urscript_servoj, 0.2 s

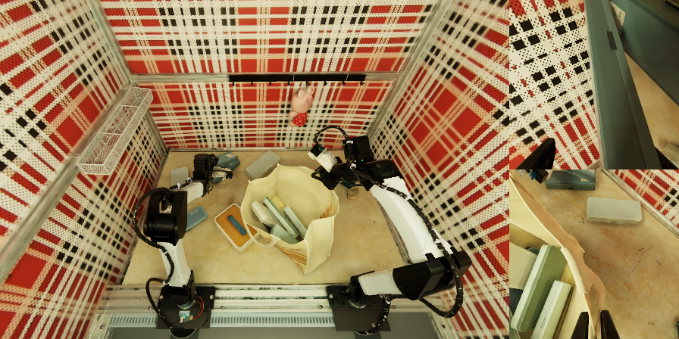R joints 13 82 89 -57 -20 -30, 345 -164 293, 50 48 -72, 74 -66 8, 9. L joints -5 111 67 20 -5 107, 550 270 131, 90 -1 -43, -40 33 -85, 64. Camera -118 57 886, 63 0 -77, 0 -100 -1
servoj([0.2302, 1.4241, 1.5446, -0.9958, -0.3562, -0.5211]) # right
rq_move(230) # right
servoj([-0.0852, 1.9408, 1.1635, 0.3498, -0.0898, 1.8711]) # left
rq_move(73) # left

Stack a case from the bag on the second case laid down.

rq_move(255) # right
servoj([-0.0722, 2.0136, 1.0620, 0.5164, -0.0558, 1.8819]) # left
rq_move(72) # left
